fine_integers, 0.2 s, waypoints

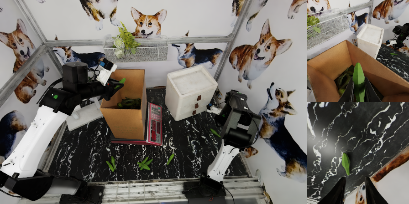R 340 -477 83, 2 -1 -100, 61 -79 2, 36. L 347 87 432, 64 -66 -39, -73 -68 -4, 19. Camera -122 -47 854, 65 -2 -76, -4 -100 -1
34028,-47690,8287,29617,10091,184,3631,34680,8686,43209,21206,-9513,14247,1879

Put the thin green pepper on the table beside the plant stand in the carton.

34032,-47681,8287,29603,10098,165,3746,34392,8439,44119,20797,-9746,14582,1476
